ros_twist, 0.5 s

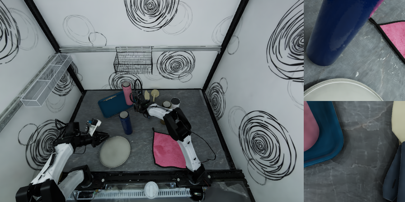R 498 7 88, 70 17 -69, 24 -97 0, 84. L 215 209 153, 42 -77 -47, -64 -62 44, 24. Camera -133 -56 881, 65 -2 -76, -2 -100 0

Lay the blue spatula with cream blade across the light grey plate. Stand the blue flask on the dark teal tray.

right_twist: {linear: {x: -0.022, y: -0.047, z: -0.034}, angular: {x: -0.05, y: 0.30, z: -0.14}}
right_gripper: {position: 0.084}
left_twist: {linear: {x: 0.023, y: -0.051, z: 0.047}, angular: {x: 0.24, y: -0.37, z: 0.01}}
left_gripper: {position: 0.024}
